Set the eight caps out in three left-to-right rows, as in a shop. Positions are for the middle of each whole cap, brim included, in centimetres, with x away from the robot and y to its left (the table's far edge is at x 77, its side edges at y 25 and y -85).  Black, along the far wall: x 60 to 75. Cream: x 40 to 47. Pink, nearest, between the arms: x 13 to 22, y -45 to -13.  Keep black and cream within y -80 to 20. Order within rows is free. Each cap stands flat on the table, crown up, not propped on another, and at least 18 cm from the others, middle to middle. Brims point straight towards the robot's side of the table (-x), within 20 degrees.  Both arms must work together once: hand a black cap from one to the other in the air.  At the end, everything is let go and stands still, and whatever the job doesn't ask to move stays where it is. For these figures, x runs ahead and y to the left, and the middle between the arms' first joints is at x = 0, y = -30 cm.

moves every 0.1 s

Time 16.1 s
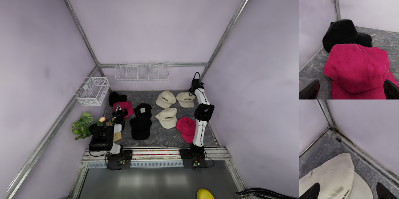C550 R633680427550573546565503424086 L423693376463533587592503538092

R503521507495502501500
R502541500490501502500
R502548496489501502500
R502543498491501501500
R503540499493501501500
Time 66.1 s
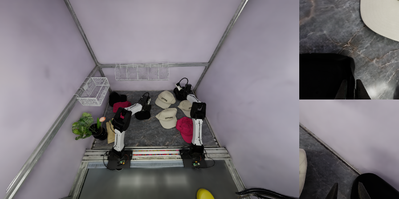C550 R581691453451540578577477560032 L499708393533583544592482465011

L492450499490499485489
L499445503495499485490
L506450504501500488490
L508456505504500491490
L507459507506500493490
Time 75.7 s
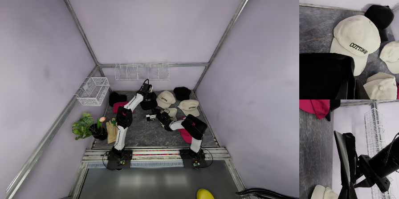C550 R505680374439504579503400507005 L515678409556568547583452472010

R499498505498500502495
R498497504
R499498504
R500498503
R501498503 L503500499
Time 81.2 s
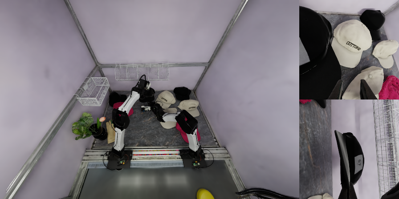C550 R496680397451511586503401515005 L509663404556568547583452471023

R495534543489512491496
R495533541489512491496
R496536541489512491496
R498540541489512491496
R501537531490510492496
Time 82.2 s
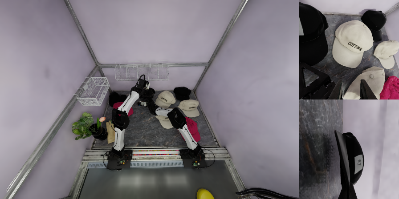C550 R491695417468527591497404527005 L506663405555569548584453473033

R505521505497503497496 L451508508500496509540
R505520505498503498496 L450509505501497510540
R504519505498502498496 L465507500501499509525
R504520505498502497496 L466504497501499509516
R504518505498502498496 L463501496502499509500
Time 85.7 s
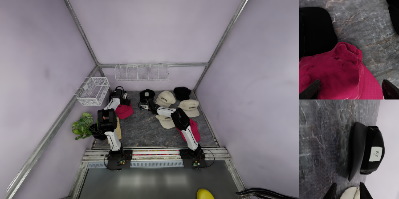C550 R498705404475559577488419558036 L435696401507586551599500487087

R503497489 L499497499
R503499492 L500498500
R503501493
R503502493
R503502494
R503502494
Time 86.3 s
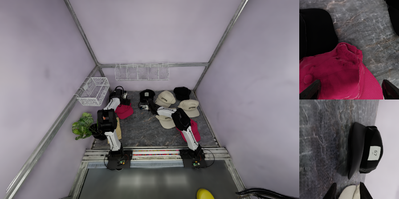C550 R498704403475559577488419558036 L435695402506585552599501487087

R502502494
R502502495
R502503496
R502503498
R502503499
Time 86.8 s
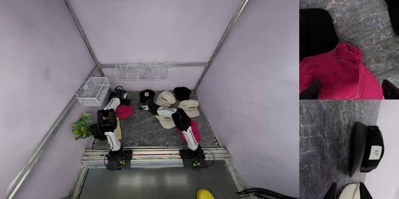C550 R499704402477560576487420559036 L435695401506585552599501487087

R501502500
hold
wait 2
L500513499
L501525498499501499500
L501525499
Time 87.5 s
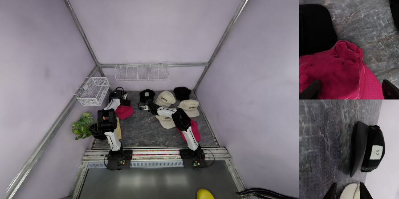C550 R499704402477561576486420559036 L435698401506585552599501487087

L501524500
L501528496
L501534491497502499500
L502530490496502499500
L502528490495501499500
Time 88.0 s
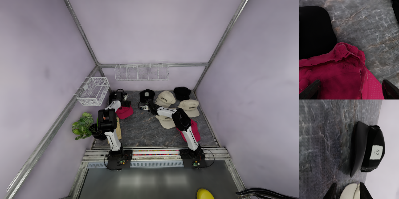C550 R499704402477561576486420559036 L435702402506583556599502486087

L502528489494501498500
L502529488493501498500
L502531487493500498500
L502532486492500498500
L502533486492500498500
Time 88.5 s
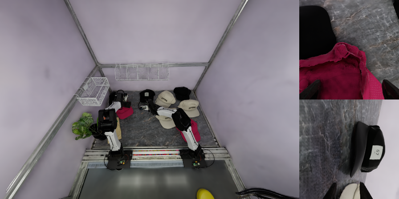C550 R499704402477561576486420559036 L435704402506581558599503486087

L502533485491500498500
L502532485491501498500
L502531485490501498500
L502530485490500498500
L502530484490500498500
L502530484490500498500
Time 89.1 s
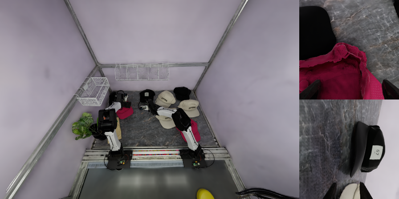C550 R499704402477561576486420559036 L435705402506581559599504486087

L502530484490500498500
L502529485490500498500
L502526485490500498500
L502520487492500498500
L502513488493500498500
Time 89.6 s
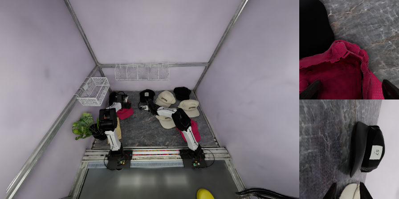C550 R499704402477560576487420559036 L434709402506582557599503485087

L502512488494500498500
L502512489494500498500
L505513488494500498488
L507513488494500498488
L512513487493500498466
L517514486493501498473
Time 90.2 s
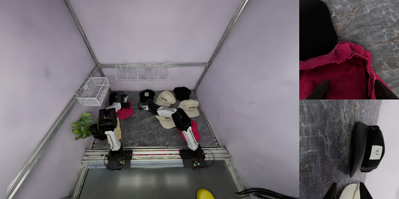C550 R499704402477560576487420559036 L434708402506581558599503486057

L517515485492500498462
L513514486493499499476
L509512487494499500461
L504512488494499501473
L500511488494498502488
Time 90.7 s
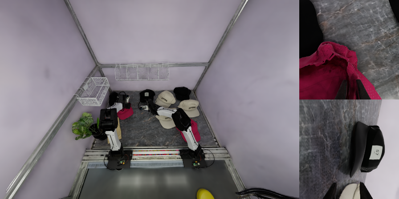C550 R499704402477560576487420559036 L439709401510582557599498484011

L499511488494499502490
L500511488494499503490
L500511488494499503490
L503501483494500501490
L507491478493500499490
L507484480493500498490
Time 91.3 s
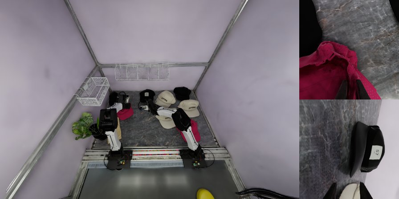C550 R499704402477560576487420559036 L440709399511583555599496485011

L505477485494500498490
L503461495497500496490
L502446502499500495491
L501443507502500495491
L500441514507500495492
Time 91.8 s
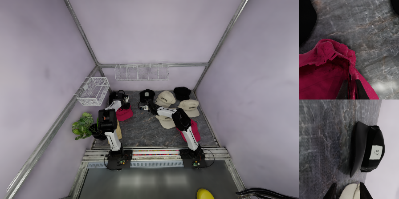C550 R499704402477560576487420559036 L440705393516590541598489487009

L502448517510500497492
L502455517511500498492
L502459519513500499492
L502459521514500500492
L501458523515500500492
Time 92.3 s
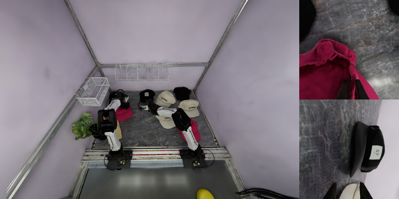C550 R499704402477560576487420559036 L441703391518591538598486488009

L501458524516501500492
L501461522515501500492
L501468517512501500492
L501480511508500500492
L501494506503500500492
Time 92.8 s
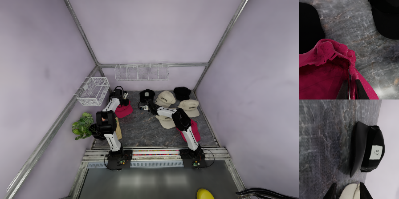C550 R499704402477560576487420559036 L441692397518585550598488486009

L501504501
L501506499
L501505499
L501505499
L500505499
L500505499
L500505499
L500505499
L500505499
L500505499
L500505499
L500504499
L499503499
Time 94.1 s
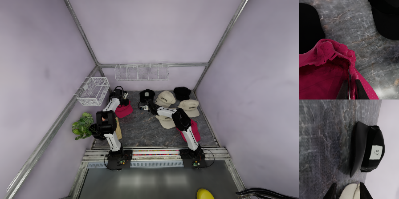C550 R499704402477560576487420559036 L441692397518585550598488486009

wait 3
R507494507501501500500 L510498491499502501492
R514488513501502501500 L520494484499504501492
R521481519501503501500 L528492475499505502492
R527475524502504501500 L535486468500506502492
R528470525502504500500 L533479468501505502492
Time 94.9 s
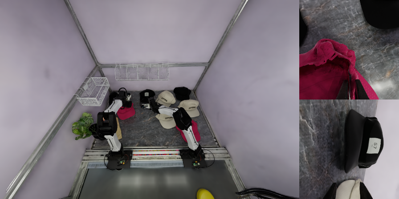C550 R505702408480560578490420559036 L451694391521587545597487479009

R524470519502503500500 L529478469502505502492
R518471513 L527484468502504502492
R515472509502501500500 L527490466500504503492
R510474505 L527493465500504503492
R506476502 L527491466501504502492
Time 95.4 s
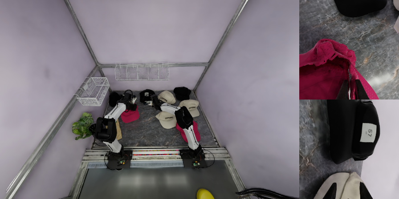C550 R511699413483559579492420559036 L465691379525587543595488470009

R503477500 L525492466502504502492
R502478500 L524492467502504501492
R502478499 L524492467503504501492
R502478500 L524493468503504501492
R502479500 L524494468503504501492
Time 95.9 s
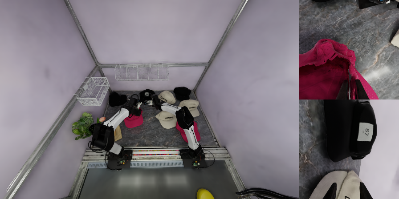C550 R511696413483559579492419558036 L477691365529587539591488461009

R501486501 L524494469503504500492
R501496501 L522495470504503500492
R501505500 L522496469504503500492
R501508499 L522496469504504500492
R501507499 L521496470504504500492
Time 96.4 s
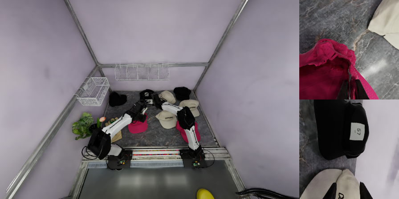C550 R511692414482557580492418557036 L490692351533587536586487451008

R500507499 L521498470504504499492
R500506500 L520499469505503499492
R500506500 L520499469505503499492
R500506500 L519500470505503498492
R500506500 L519500471505503498492
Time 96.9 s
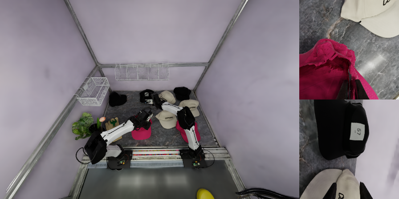C550 R511692413482557580492418557036 L500694335537587532580487442008

R500506500 L518502472505503498492
R500506500 L518504472505503497492
R500506500 L518506472505503497492
R500506500 L513504481505501497492
R500505500 L510507488505500497492
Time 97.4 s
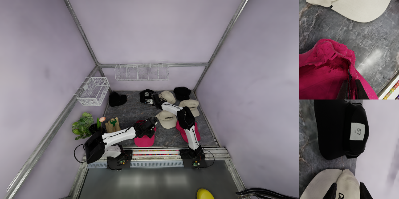C550 R511692413482557580492418557036 L509699321541586528574487434008

R500505500 L507511494505498496492
R501505500 L503513499505498497492
R501503500 L502513502505498498492
L502510506505497498492
L501509506504498498492
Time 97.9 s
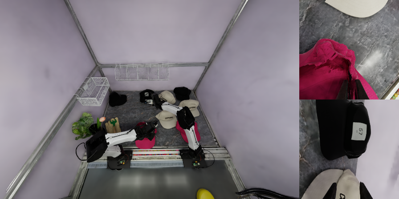C550 R512693414482558580492418557036 L510705319543585530574486434008

L500507505504498499492
L500506505503498499492
L501507504503498499516
L501510502503498500516
L500507502511499499514
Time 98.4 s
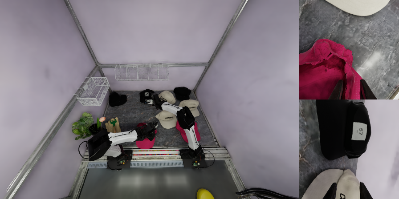C550 R512693413482558580492419557036 L511708320544584531574486434023

L499502503519499497500
L496501503524499497500
L493500504526499497500
L493499505527499498506
L493498506528499498506
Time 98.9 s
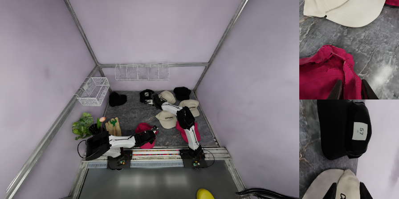C550 R512693413482558580492419557036 L513708319551569552572499431027

L493497507528499498506
L493496508529498497500
L493496509529498498500
L491496508529498498500
L493489504521498500500
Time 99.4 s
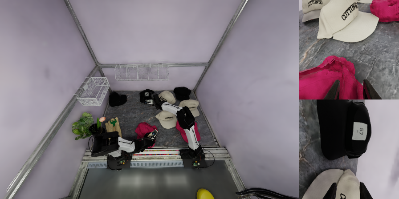C550 R512693413482558580492418557036 L514706320556543571572517433031

L494482501513497502500
L493485500507497503500
L494484500504498504500
L494488500502498505500
L497483501502498504500
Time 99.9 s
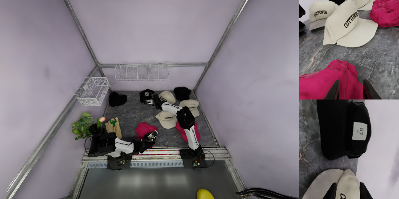C550 R512693413482558580492418557036 L514700319556539573572522434031

L499481501502498502500
L498484502502497502500
L496487501502497502500
L497487501502497502500
L497485502502497500500
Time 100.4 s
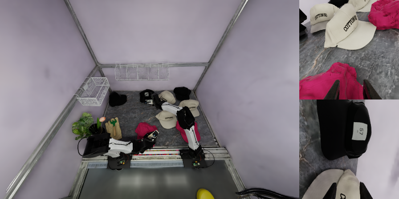C550 R512693413482558580492418557036 L514697318555541573571524433031

L498483503502497499500
L498485503502497499500
L498488503502497499500
L498490503502497498500
L498490503502497498500
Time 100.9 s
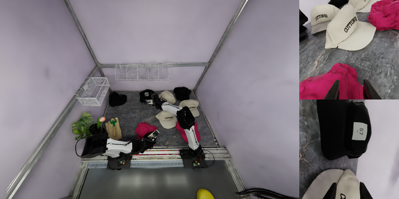C550 R512693413482558580492418557036 L514695318555541573570525433032

L498490503502497498500
L498490503502497498500
L499490503502497497500
L500493502501498498500
L500496501
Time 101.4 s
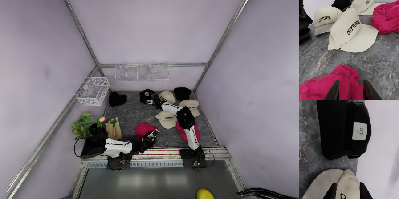C550 R512693413482558580492418557036 L514693319553539575572525436032

hold
hold
hold
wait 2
L496496512500497500500
L492491525500493500500
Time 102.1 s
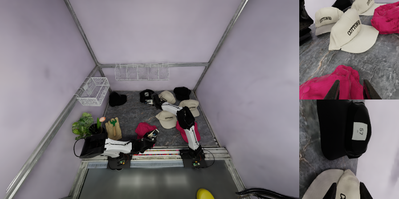C550 R512693413482558580492418557036 L513692320552539576574524437032

L488487536500490500540
L487487540499490501540
L486489539499492502537
L491495525499496503517
L489498524499496504509
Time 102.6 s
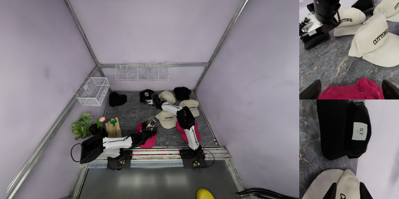C550 R512693413482558580492418557036 L507686336539538584584523451087

L487498527498496504500
L483496535498494504500
L488498527498496503500
L488502524498497504500
L485506526497496505500
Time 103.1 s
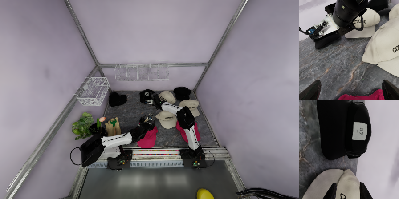C550 R512693413482558580492418557036 L500682347529539588589523461087

L479506533497494505500
L485504525498496504500
L485504524498497504500
L483505526497497504500
L477505534497495504500
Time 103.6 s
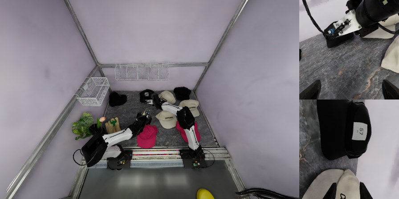C550 R512693413482558580492418557036 L491682359517541590593525471087

L483505525498497503500
L484506523498498503500
L482506525498497503500
L477504533498495503500
L483502526499497502500
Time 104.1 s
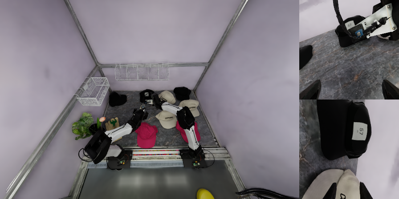C550 R512693413482558580492418557036 L481682370505543590595527482087

L484503524499497502500
L481504526498497502500
L474504533498495502500
L480504526499497502500
L481505524499498502500
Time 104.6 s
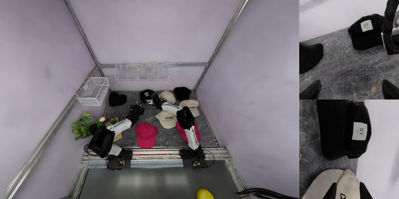C550 R512693413482558580492418557036 L471682380496544590596528491087

L480506525498497502500
L474504533499495502500
L480504526499497502500
L480506524499498502500
L478507525499497502500
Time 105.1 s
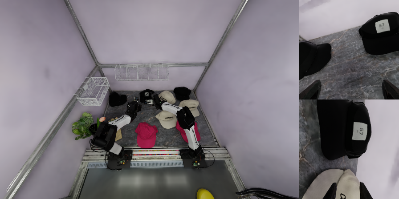C550 R512693413482558580492418557036 L461683390488545588596530498087

L471506532499495502500
L478505525499497501500
L478505525499497501500
L477506526499497502500
L470509531499496502500
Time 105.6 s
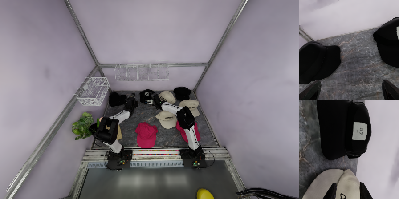C550 R512693413482558580492418557036 L450682400479544587595530508087

L477511523498497502500
L476511522498497502500
L476509525498497502500
L470509531498496502500
L474512522497497502500
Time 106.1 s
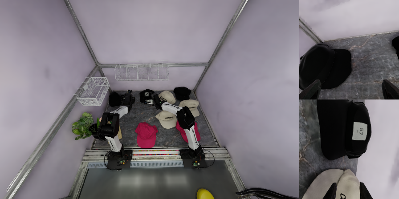C550 R512693413482558580492418557036 L439682410470543585593532517087

L474515521497497502500
L474516522496497502500
L468515529497495502500
L473515521497496502500
L472516519496496502500
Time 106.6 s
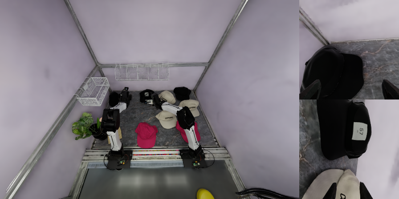C550 R512693413482558580492418557036 L429683419463543583592532524087

L471517520496496502500
L464516527497494502500
L470518519496495502500
L469520518496495502500
L469521519496495502500
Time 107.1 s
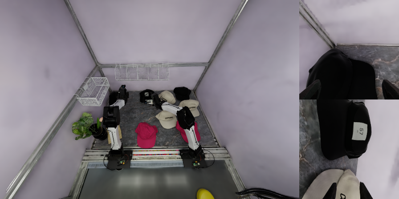C550 R512693413482558580492418557036 L418684428457542580589533530087

L463520525496494503500
L468521517496494503500
L467522515495494503500
L469523515495495502500
L469521518496495502500
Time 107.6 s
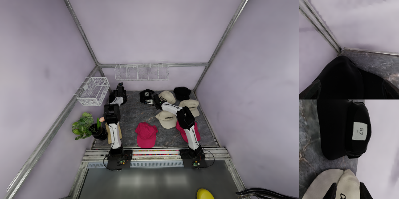C550 R512693413482558580492418557036 L407685437450541577586534538087

L469523514496495502500
L476524508495496502500
L480524506495497502500
L483522506495498501500
L484521506496498501500
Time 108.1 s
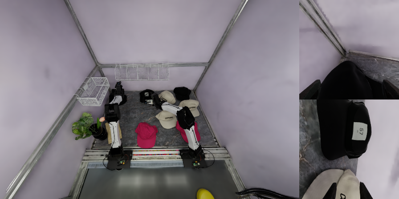C550 R512693413482558580492418557036 L401687442446541574584535542087

L483521505496498501500
L484522504496498501500
L484523504496498501500
L485523504496498501500
L485523503496498501500
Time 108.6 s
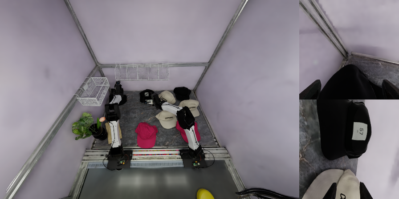C550 R512693413482558580492418557036 L397687444445540573583535544087

L488521501496499501500
L490521500496499501500
L491520499496500501500
L492519499496500501500
L492519499496500501500
L492520499496500501500
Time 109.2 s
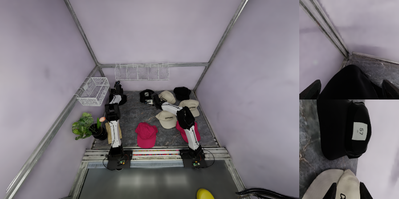C550 R512693413482558580492418557036 L396689444444541572582536544087

L493518500496500501500
L496512500
L499503501
L502496501
L502494502
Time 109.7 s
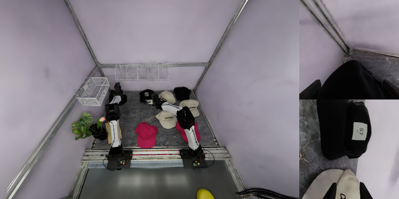C550 R512693413482558580492418557036 L394694444443543570582538543087

L502495501
L502495501
L502497501
L502497501
L502497501
L502497501
L502497501
L501497501
L501497500
L500497500
L501497500
L500498500
L500497500
L500497500
L501502500502497494500
L502507500502495488500
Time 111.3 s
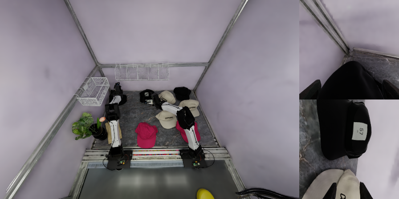C550 R512693413482558580492418557036 L394693444443543570582536544087

L502511500503492482500
L503519500502491479500
L504534496500491478500
L504550493497491477500
L504560490495491476500
